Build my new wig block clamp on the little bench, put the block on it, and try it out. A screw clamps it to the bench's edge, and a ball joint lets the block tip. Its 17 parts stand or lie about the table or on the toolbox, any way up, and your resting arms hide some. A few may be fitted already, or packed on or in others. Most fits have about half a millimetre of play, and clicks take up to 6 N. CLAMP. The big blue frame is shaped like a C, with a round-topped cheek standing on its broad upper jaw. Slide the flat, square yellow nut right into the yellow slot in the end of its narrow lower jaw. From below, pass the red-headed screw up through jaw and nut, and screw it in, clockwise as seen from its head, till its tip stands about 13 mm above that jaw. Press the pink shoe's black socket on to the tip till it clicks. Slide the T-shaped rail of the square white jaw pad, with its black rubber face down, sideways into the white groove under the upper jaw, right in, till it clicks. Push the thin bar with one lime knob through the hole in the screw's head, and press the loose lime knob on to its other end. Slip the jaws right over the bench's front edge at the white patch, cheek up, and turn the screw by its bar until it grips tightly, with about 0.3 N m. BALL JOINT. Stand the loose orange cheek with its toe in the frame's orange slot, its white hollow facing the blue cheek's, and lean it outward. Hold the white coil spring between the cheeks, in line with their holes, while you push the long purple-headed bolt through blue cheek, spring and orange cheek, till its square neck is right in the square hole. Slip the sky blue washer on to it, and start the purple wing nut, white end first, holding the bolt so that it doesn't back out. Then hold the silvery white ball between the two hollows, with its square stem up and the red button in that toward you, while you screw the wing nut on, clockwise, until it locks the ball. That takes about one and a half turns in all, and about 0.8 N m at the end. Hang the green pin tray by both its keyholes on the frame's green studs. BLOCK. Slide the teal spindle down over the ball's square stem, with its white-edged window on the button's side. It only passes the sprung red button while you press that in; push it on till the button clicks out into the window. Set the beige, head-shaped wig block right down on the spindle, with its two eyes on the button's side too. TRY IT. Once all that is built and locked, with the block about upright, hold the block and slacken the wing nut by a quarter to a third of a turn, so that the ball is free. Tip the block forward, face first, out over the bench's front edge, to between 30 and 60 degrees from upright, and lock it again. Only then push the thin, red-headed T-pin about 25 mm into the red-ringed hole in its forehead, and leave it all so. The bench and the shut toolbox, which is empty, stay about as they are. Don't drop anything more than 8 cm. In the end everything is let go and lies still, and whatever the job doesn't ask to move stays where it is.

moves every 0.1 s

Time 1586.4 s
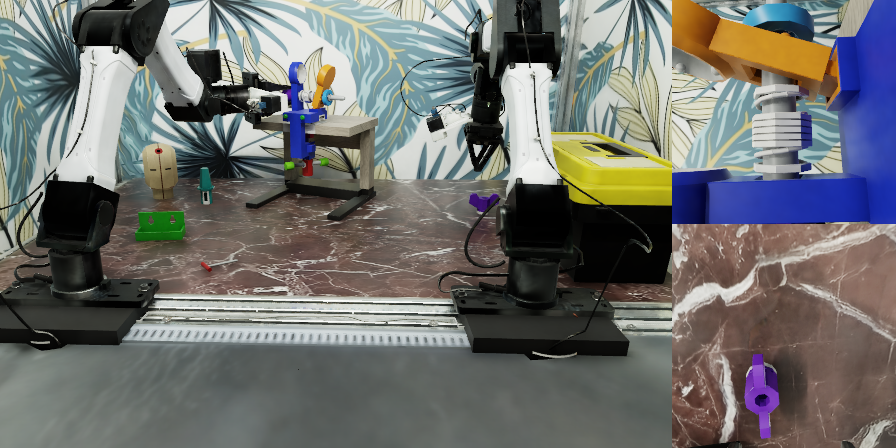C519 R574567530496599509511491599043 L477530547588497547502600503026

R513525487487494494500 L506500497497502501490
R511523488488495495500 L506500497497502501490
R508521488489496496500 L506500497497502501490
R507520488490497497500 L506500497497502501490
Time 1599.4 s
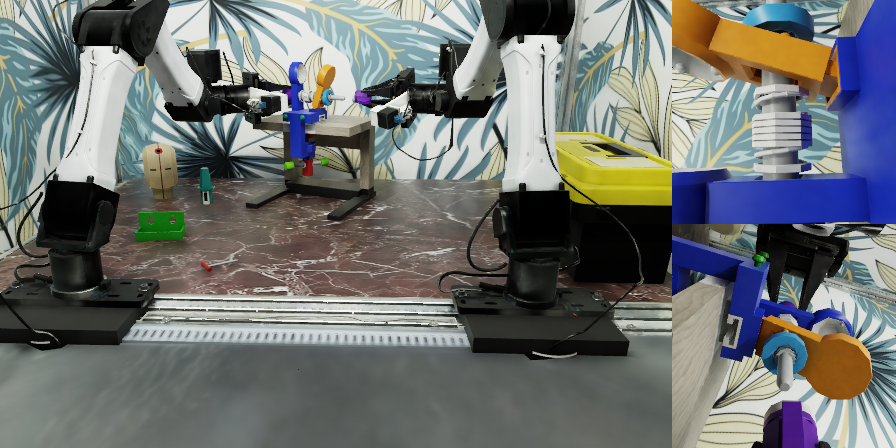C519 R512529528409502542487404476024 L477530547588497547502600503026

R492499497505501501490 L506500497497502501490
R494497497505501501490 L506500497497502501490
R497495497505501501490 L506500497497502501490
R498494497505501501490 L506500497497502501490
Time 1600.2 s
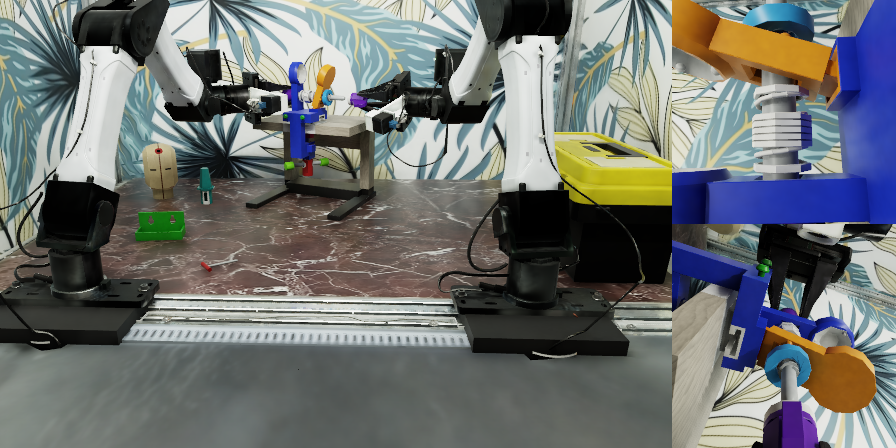C519 R510530527409500542487405472024 L477530547588497547502600503026

R500495500 L506500497497502501490
R500496500 L506500497497502501490
R500498500 L506500497497502501490
L506500497497502501490
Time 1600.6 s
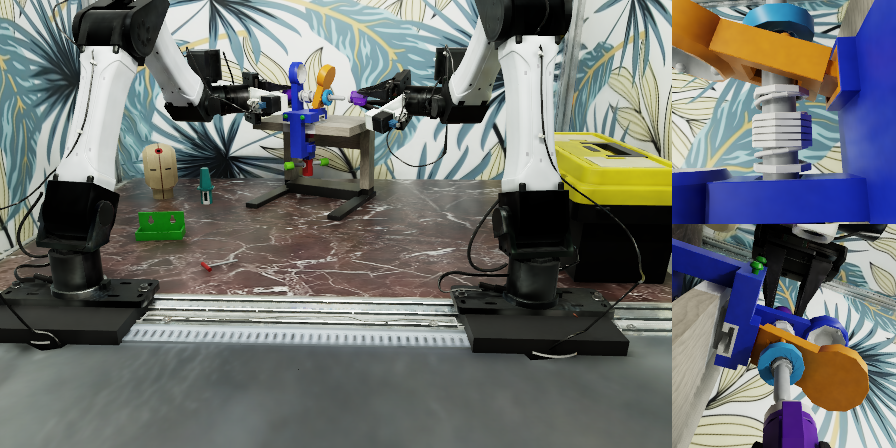C519 R510529527409499542487405471024 L477530547588497547502600503026

L506500497497502501490
L506500497497502501490
R499499501 L506500497497502501490
R498500502 L506500497497502501490
R497500503 L506500497497502501490
R496501504 L506500497497502501490
R495501505 L506500497497502501490
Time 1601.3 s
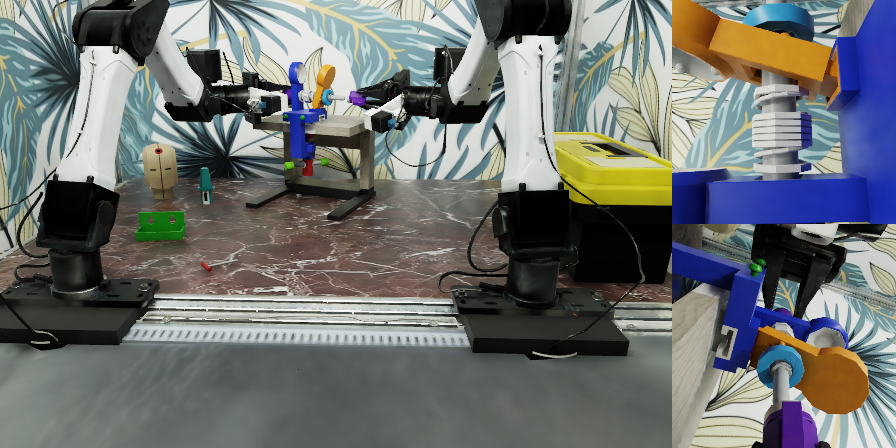C519 R510529527409499542487405472024 L477530547588497547502600503026

R495501506 L506500497497502501490
R494502507 L506500497497502501490
R494503507 L506500497497502501490
R494503507 L506500497497502501490
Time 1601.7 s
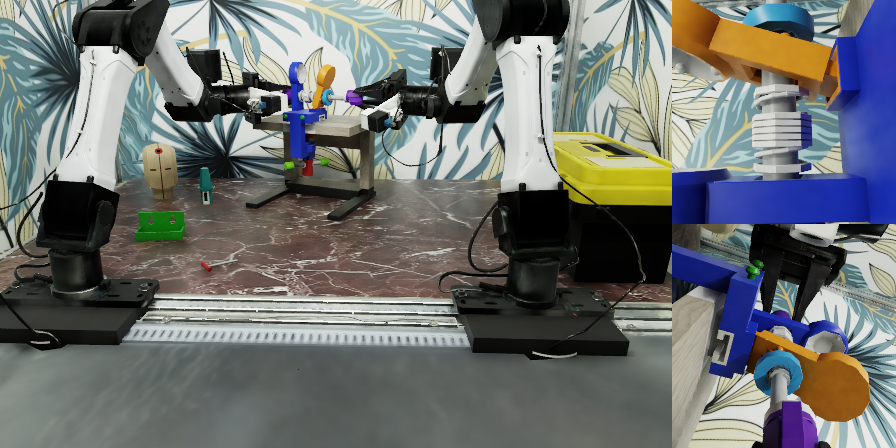C519 R508529527409499542488405471024 L477530547588497547502600503026

R494503507 L506500497497502501490
R496502507 L506500497497502501490
R497503506 L506500497497502501490
R497503506 L506500497497502501490
R497503506 L506500497497502501490
R497503506 L506500497497502501490
R497503506 L506500497497502501490
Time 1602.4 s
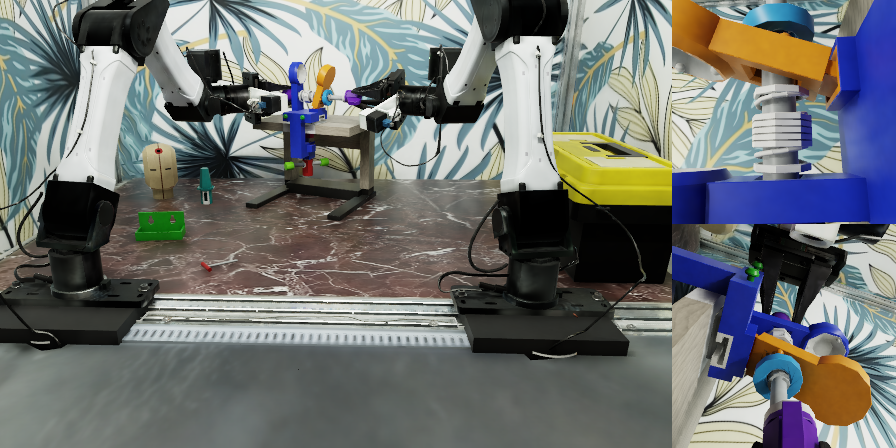C519 R507529527409499542488405471024 L477530547588497547502600503026

R498502506 L506500497497502501490
R498502506 L506500497497502501490
R497502506 L506500497497502501490
R497502506 L506500497497502501490
R497502506 L506500497497502501490
R497503506 L506500497497502501490
R497503506 L506500497497502501490
R500502506 L506500497497502501490
R503502506 L506500497497502501490
R504502505 L506500497497502501490
R505502505 L506500497497502501490
R505502504 L506500497497502501490
R505502504 L506500497497502501490
R504502504 L506500497497502501490
R504502504 L506500497497502501490
R504502504 L506500497497502501490
R503502503 L506500497497502501490
R503501502 L506500497497502501490
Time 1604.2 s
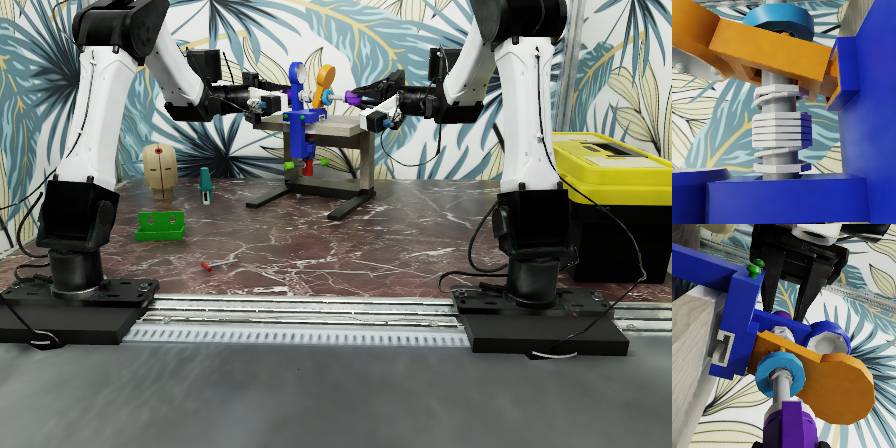C519 R508529528409499542488405471024 L477530547588497547502600503026

R502501501 L506500497497502501490
L506500497497502501490
L506500497497502501490
L506500497497502501490
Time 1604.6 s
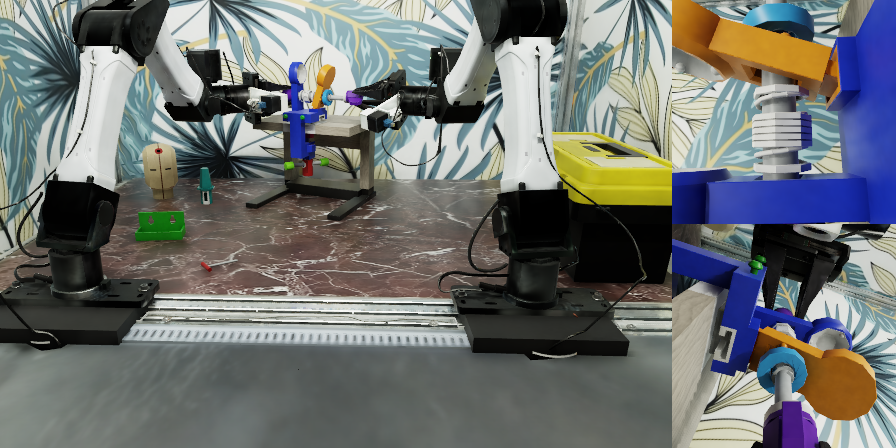C519 R508529529409499542488405471024 L477530547588497547502600503026

L506500497497502501490
L506500497497502501490
L506500497497502501490
L506500497497502501490
R498500500 L506500497497502501490
R495501500 L506500497497502501490
R494501501 L506500497497502501490
R493500501 L506500497497502501490
R494499502 L506500497497502501490
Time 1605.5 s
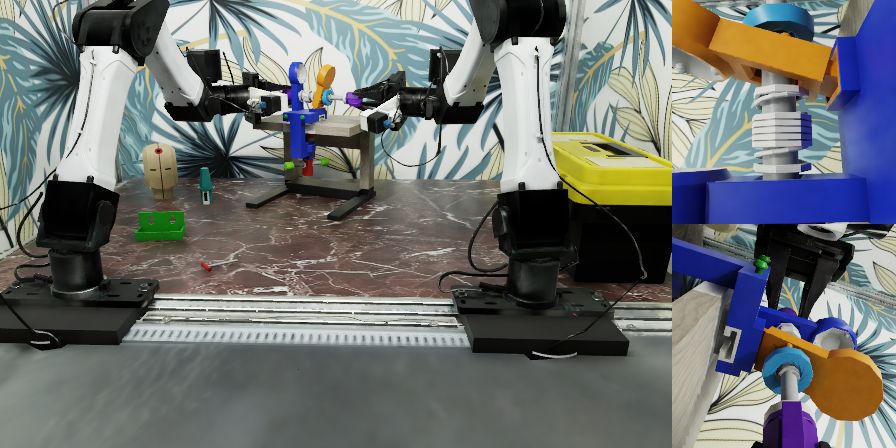C519 R508530529409500542487405472024 L477530547588497547502600503026

R493499501 L506500497497502501490
R493500500 L506500497497502501490
R493500500 L506500497497502501490
R494499500 L506500497497502501490
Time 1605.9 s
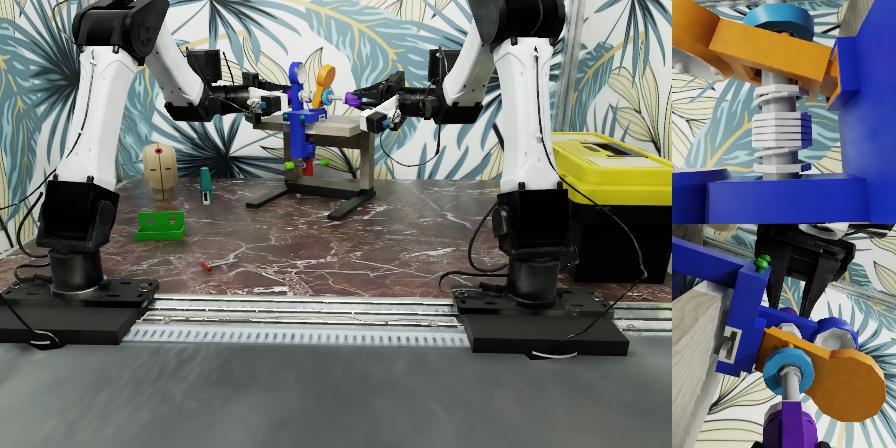C519 R508530529409500542487405472024 L477530547588497547502600503026

R494499500 L506500497497502501490
R494499500 L506500497497502501490
R494499500 L506500497497502501490
R496499500 L506500497497502501490
R496499500 L506500497497502501490
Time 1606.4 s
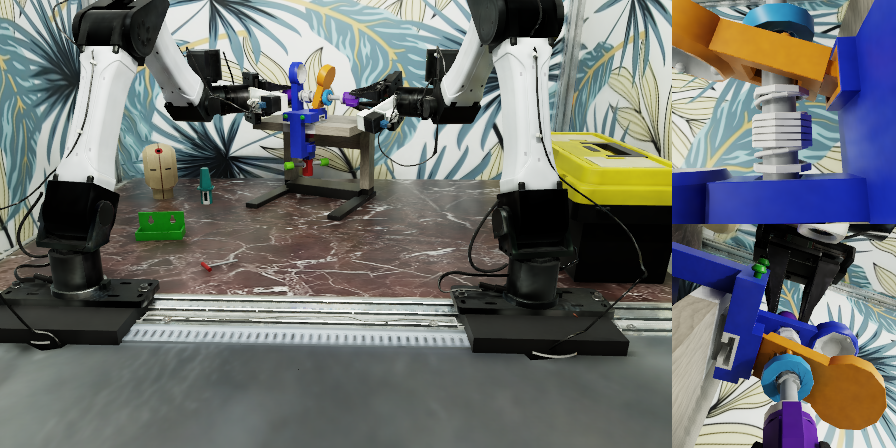C519 R506530529409500542487405472024 L477530547588497547502600503026

L506500497497502501490
L506500497497502501490
L506500497497502501490
L506500497497502501490
L506500497497502501490
R500500501 L506500497497502501490
R499500502 L506500497497502501490
R498500503 L506500497497502501490
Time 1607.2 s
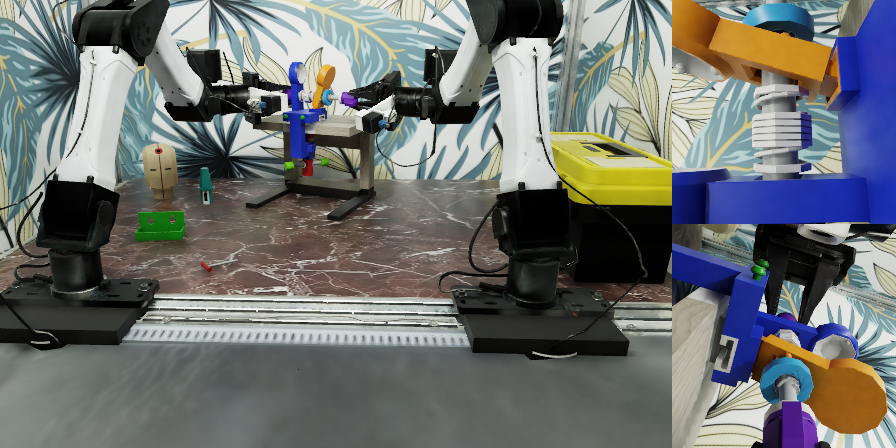C519 R506530529409500542487405472024 L477530547588497547502600503026

R496499503 L506500497497502501490
R496499503 L506500497497502501490
R496499503 L506500497497502501490
R498499502 L506500497497502501490
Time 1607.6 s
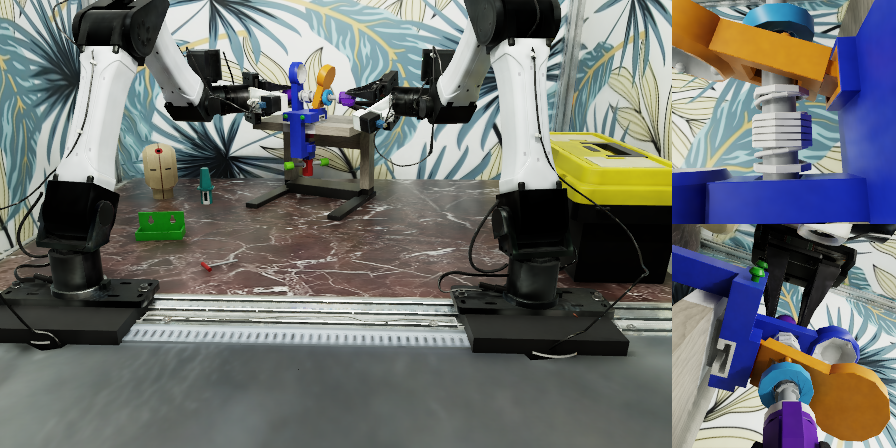C519 R504530530409499542487405471024 L477530547588497547502600503026

R499500502 L506500497497502501490
L506500497497502501490
L506500497497502501490
L506500497497502501490
L506500497497502501490
L506500497497502501490
L506500497497502501490
L506500497497502501490
L506500497497502501490
L506500497497502501490
L506500497497502501490
L506500497497502501490
R499500502 L506500497497502501490
R498500503 L506500497497502501490
R496500503 L506500497497502501490
R496500503 L506500497497502501490
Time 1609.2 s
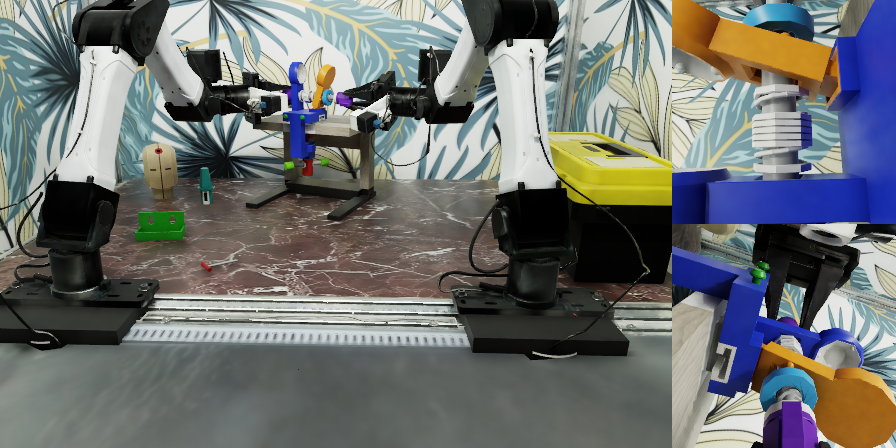C519 R503530531409500542487405472024 L477530547588497547502600503026

R496499503 L506500497497502501490
R496498503 L506500497497502501490
R498498502 L506500497497502501490
R499498501 L506500497497502501490
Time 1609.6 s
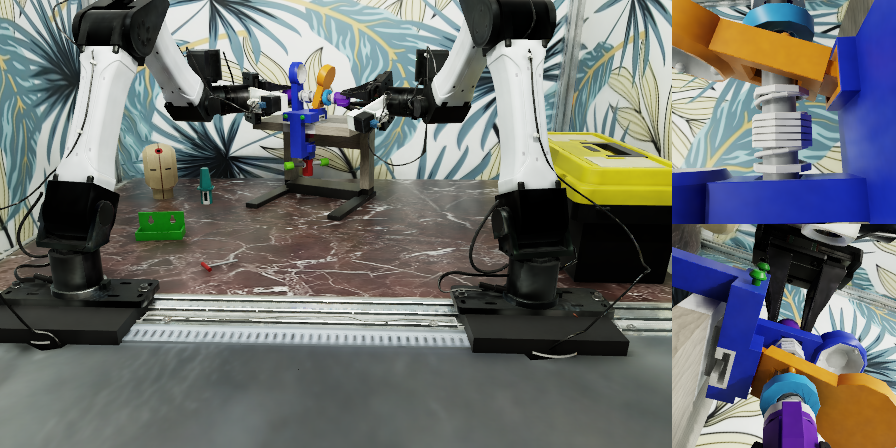C519 R502530531409500542487405472024 L477530547588497547502600503026

L506500497497502501490
L506500497497502501490
L506500497497502501490
L506500497497502501490
L506500497497502501490
L506500497497502501490
L506500497497502501490
L506500497497502501490
L506500497497502501490
L506500497497502501490
L506500497497502501490
R499499502 L506500497497502501490
R498499503 L506500497497502501490
R497499503 L506500497497502501490
R496499504 L506500497497502501490
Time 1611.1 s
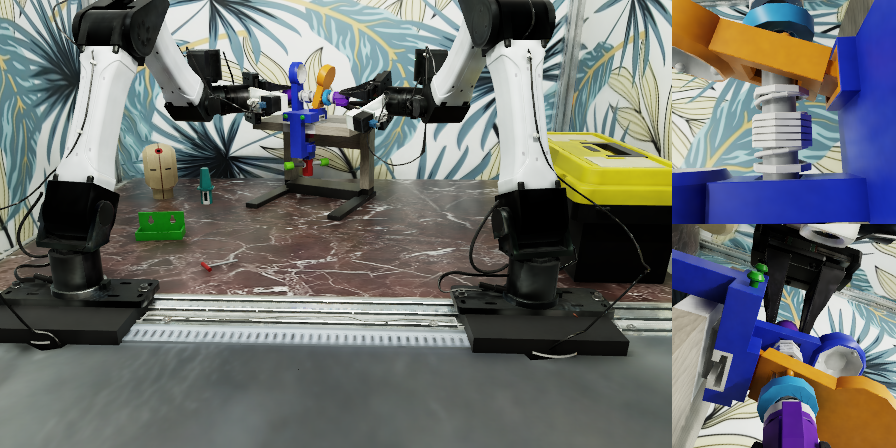C519 R501530531409500541487405472024 L477530547588497547502600503026

R495499504 L506500497497502501490
R495499505 L506500497497502501490
R495499504 L506500497497502501490
R496499504 L506500497497502501490
R496499504 L506500497498503501490
R496499504 L506500497498503501490
R495499504 L506500497498503501490
R495499504 L506500497498503501490
R496499504 L506500497498503501490
R496499504 L506500497498503501490
R496499504 L506500497498503501490
R496499504 L506500497498503501490
R496499504 L506500497498503501490
R496499504 L506500497498503501490
R496499504 L506500497498503501490
R495499504478501510490 L506500497498503501490
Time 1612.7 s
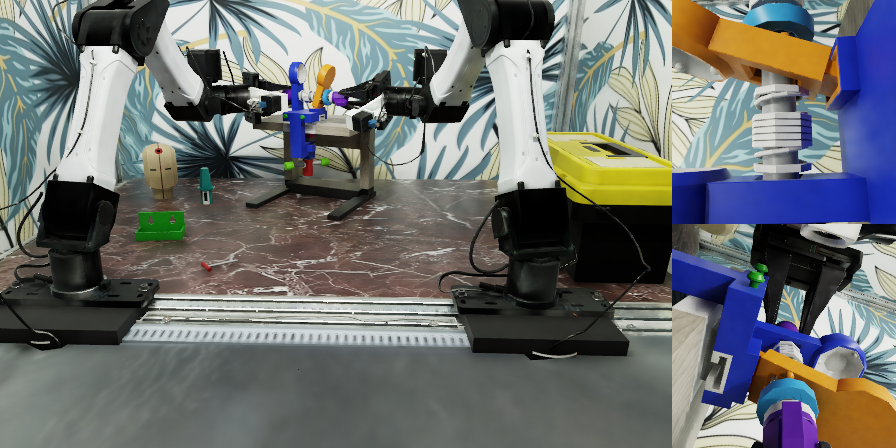C519 R501530532409500541488405473024 L477530547588497547502600502026

R495499504457500520490 L506500497498503501490
R495499504439500528490 L506500497498503501490
R495499504430500532490 L506500497498503501490
R494499504425499535490 L506500497498503501490
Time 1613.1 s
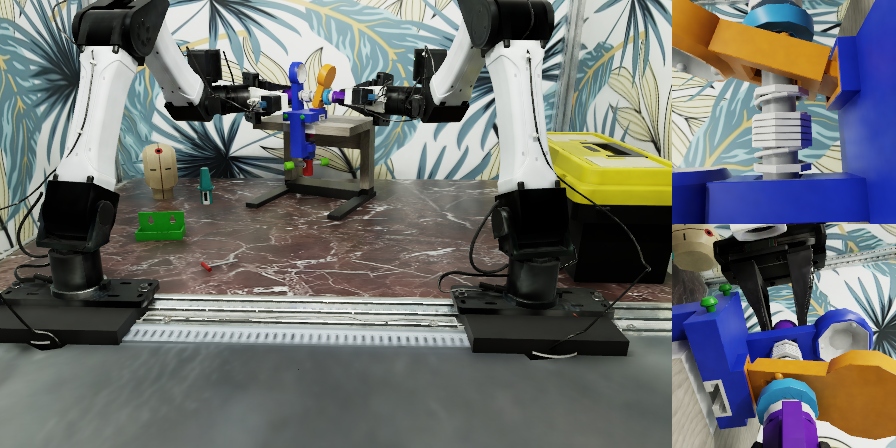C519 R501529532409500541510403522024 L477529547588497547502600502026

R494500503422499536490 L506500497498503501490
R494500503442499527490 L506500497498503501490
R496500502462500517490 L506500497498503501490
R496500502479500509490 L506500497498503501490
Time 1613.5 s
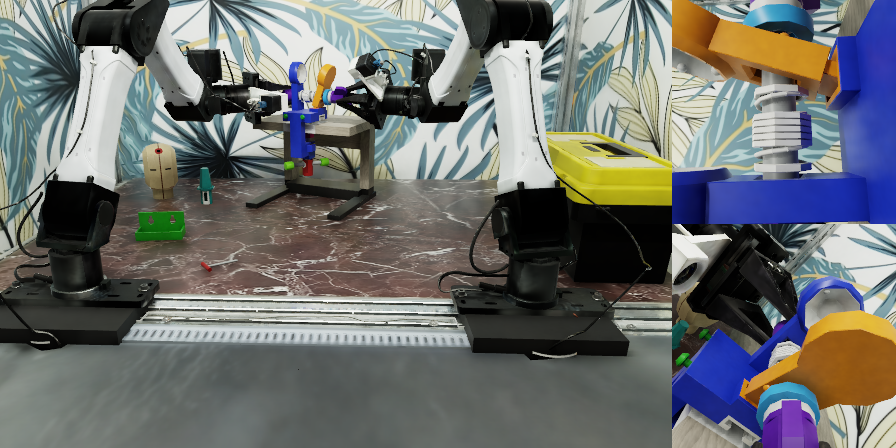C519 R500529533409500541530431566024 L477529547588497547502600502026

R496500502488500505490 L506500497498503501490
R496500502492501503490 L506500497498503501490
R497500502494501502490 L506501497498503501490
R497500502496501502490 L506500497498503501490
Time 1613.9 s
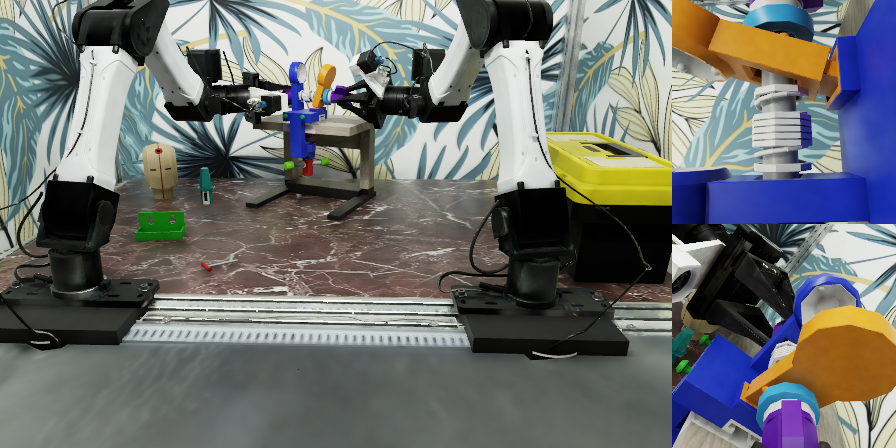C519 R500529533409500541532436570024 L477529547588497547502600502026

R496500502496501501490 L506500497498503501490
R496500502497501501490 L506500497498503501490
R496500502497501501490 L506500497498503501490
R497500502497501501490 L506501497498503501490
R497500502497501501490 L506500497498503501490
R496500502497501501490 L506500497498503501490
R497500502497501501490 L506501497498503501490
R497500502497501501490 L506500497498503501490
R496500502476500511490 L506500497498503501490
R496500502454500521490 L506500497498503501490
